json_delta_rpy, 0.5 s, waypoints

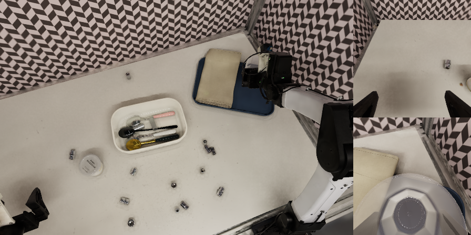R 500 -452 55, 72 -21 -66, -28 -96 0, 77. L 327 381 113, 88 -1 -48, 0 -100 0, 89. Camera 142 1 766, 37 -15 -92, -35 -94 1

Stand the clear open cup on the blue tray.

{"right": {"position": {"x": -0.5, "y": -3.4, "z": -0.6}, "rotation": {"roll": -0.3, "pitch": -0.3, "yaw": -0.6}, "grip": 0.46}, "left": {"position": {"x": 0.1, "y": 0.0, "z": 0.2}}}
